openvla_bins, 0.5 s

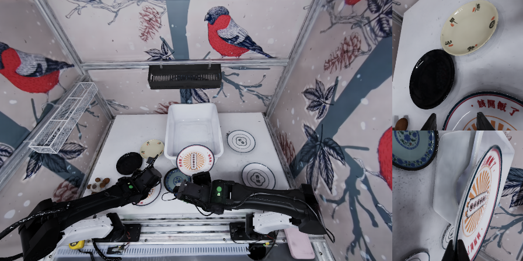R 17 193 699, -13 -20 97, -20 -95 -22, 4. L -269 211 830, -27 -22 94, 86 39 34, 38. Camera 877, -2 -64 -77

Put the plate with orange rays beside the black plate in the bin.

124 84 164 116 129 126 0 147 149 116 99 113 145 105
